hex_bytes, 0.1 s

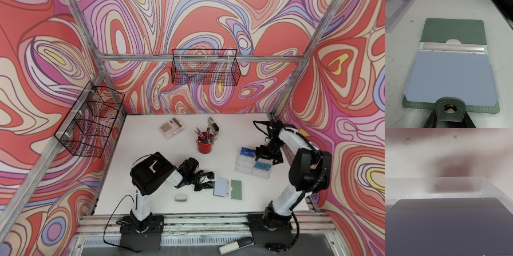R 408 793 412, -3 99 -14, 96 -1 -28, 89. L 110 875 309, 86 51 -9, -9 -2 -100, 21. Camera 888, 0 77 63, 100 -1 0

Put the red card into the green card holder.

8048027A380083580611A800800800800800800D89
